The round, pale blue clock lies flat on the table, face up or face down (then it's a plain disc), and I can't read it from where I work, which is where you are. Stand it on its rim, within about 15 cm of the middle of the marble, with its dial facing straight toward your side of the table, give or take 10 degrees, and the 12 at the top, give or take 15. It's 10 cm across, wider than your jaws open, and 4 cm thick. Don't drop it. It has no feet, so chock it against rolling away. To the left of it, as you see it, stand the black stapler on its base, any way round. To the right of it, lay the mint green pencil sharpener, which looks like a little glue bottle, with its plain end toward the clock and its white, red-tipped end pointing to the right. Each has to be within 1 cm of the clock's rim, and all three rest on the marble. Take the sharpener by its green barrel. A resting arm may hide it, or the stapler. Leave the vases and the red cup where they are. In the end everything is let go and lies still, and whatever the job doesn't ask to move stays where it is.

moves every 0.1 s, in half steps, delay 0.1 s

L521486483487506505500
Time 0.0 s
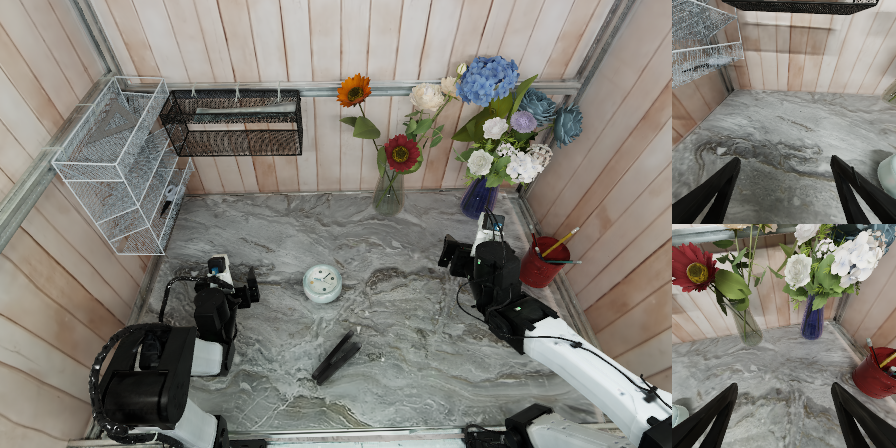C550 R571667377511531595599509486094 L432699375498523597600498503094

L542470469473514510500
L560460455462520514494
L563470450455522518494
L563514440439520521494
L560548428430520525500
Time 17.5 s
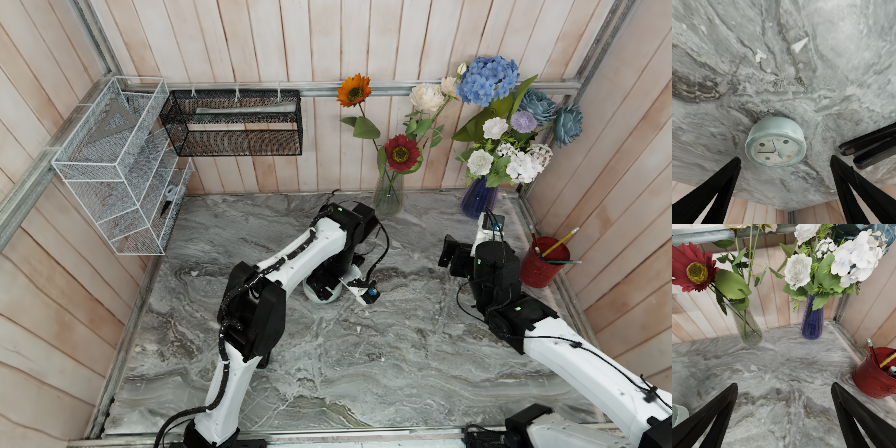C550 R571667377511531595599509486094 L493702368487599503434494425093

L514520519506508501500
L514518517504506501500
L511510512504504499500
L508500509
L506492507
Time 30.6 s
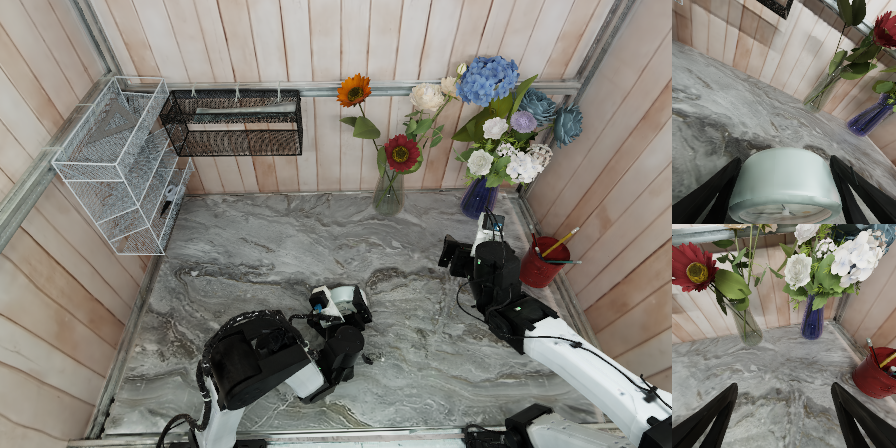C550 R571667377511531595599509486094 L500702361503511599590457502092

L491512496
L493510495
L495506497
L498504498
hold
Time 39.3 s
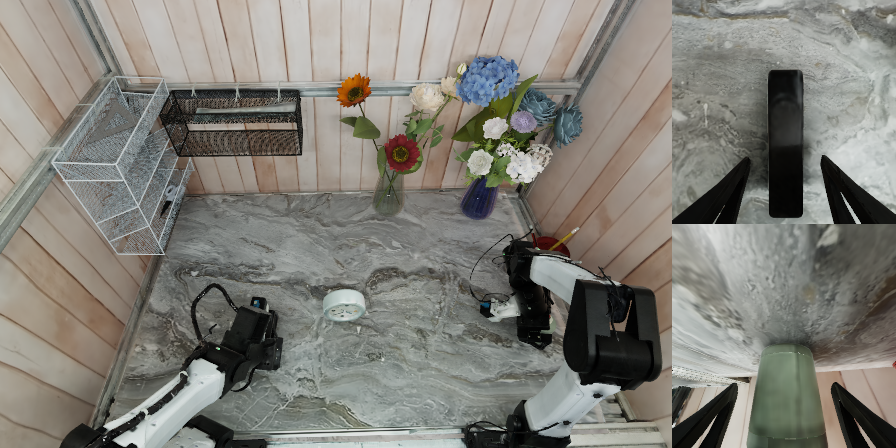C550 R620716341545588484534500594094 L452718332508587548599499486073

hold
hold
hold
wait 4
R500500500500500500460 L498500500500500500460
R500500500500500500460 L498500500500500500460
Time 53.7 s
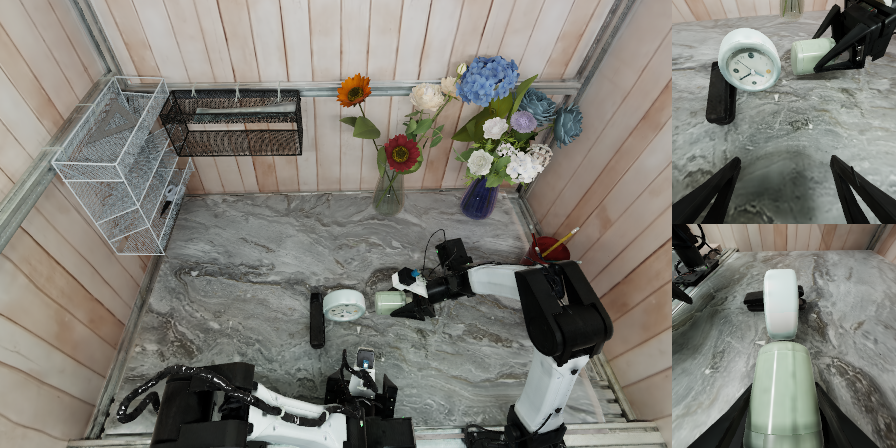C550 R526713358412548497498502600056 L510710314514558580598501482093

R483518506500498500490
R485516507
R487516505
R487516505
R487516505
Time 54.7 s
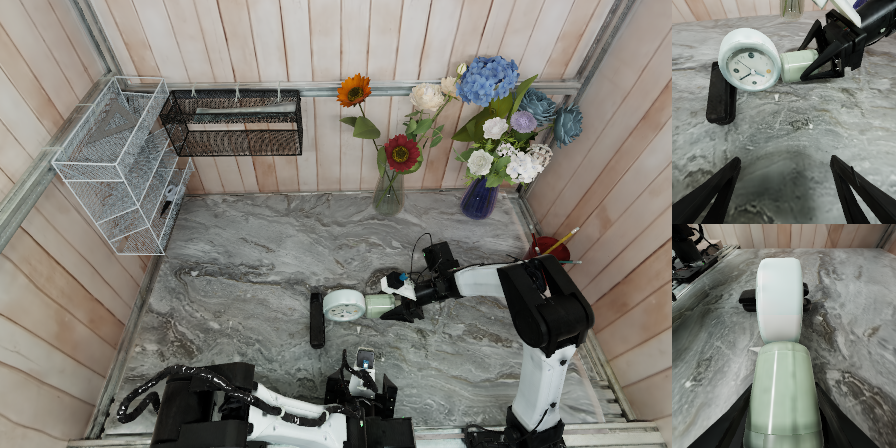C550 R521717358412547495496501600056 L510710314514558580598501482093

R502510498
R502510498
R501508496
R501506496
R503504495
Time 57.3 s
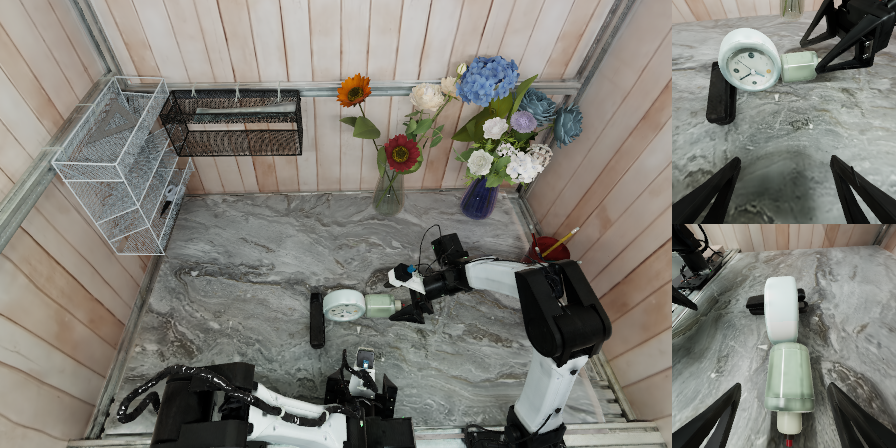C550 R526709358414550496498505600086 L510710314514558580598502482093

R562382495503496505500
R541410489501494506500
R519440484502494508500
R504464483500494508500
R498472488502496508500
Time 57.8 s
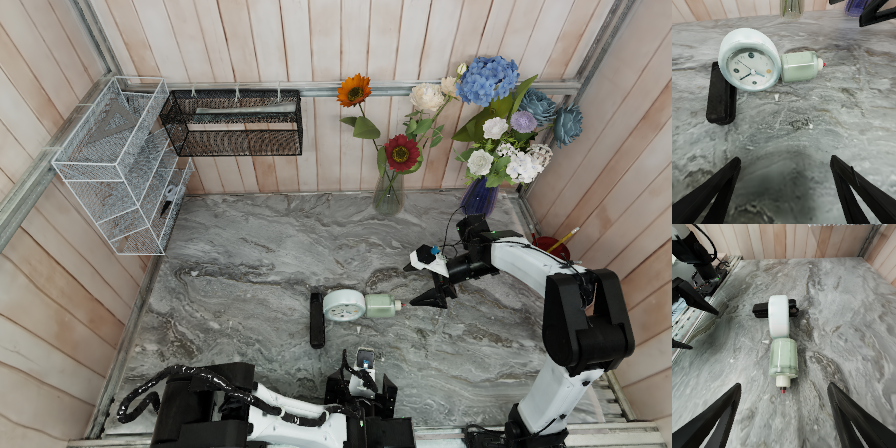C550 R536696360414551497498503600086 L510710314514558580598502482093

R497472497504496509500
R496470501506498509500
R497472503508498507500
R497476505507500505500
R499482506505500503500
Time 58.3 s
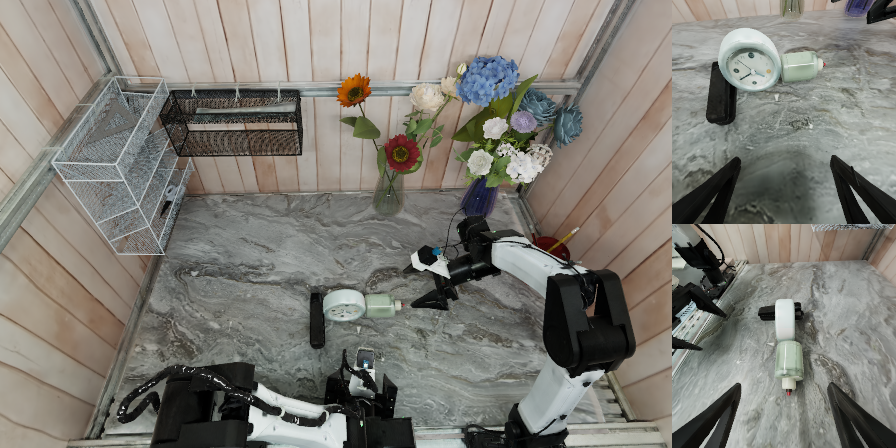C550 R536694358413549495496504600086 L510710314514558580598501482093

R501494504
hold
R500506500
R500506500
R500506500
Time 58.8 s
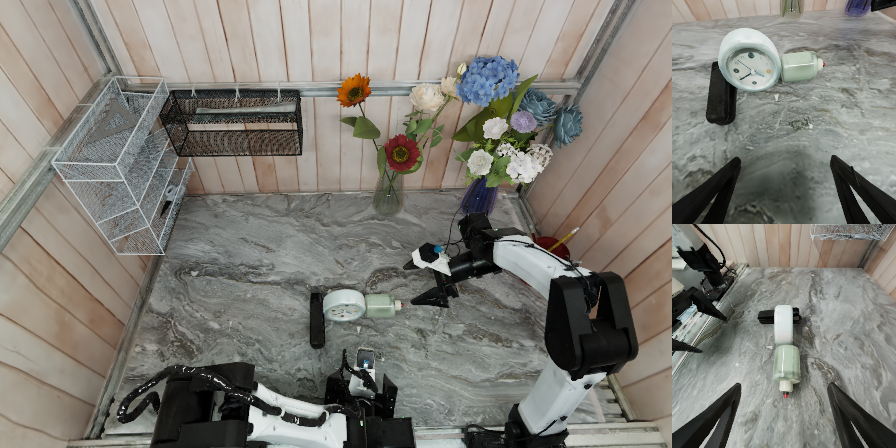C550 R535691359412548495496502600086 L510710314514558580598501482093

R500506500
R500506500
R502506500
R502506500
R500506500
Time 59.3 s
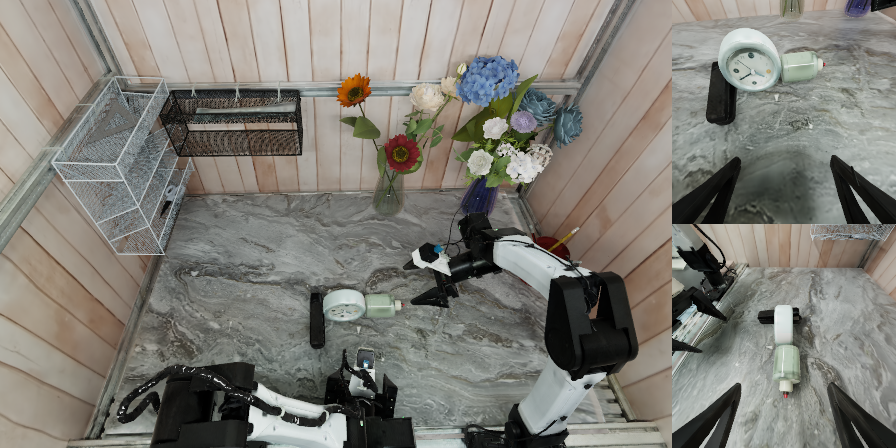C550 R535691359412548495496501600086 L510710314514558580598501482093

R500504500
R500504500
R502504500
R500504500
R500504500
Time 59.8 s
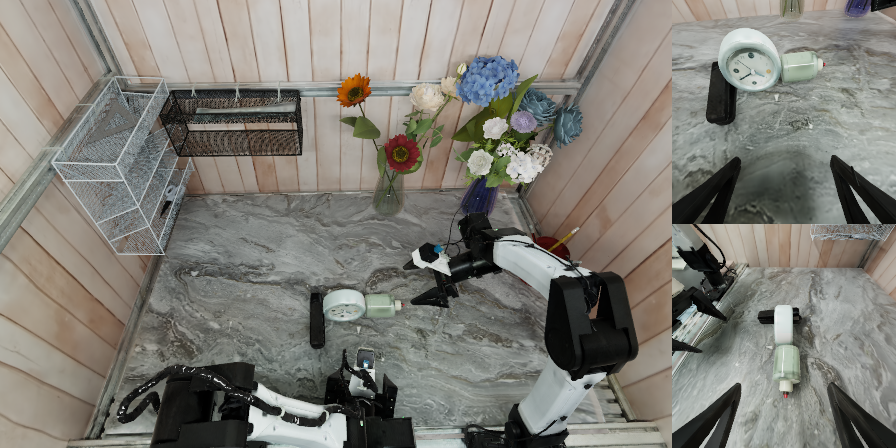C550 R535691359412548495496501600086 L510710314514558580598501482093

R500504500
R502504500
R502504500
R502504500
R500504500
done
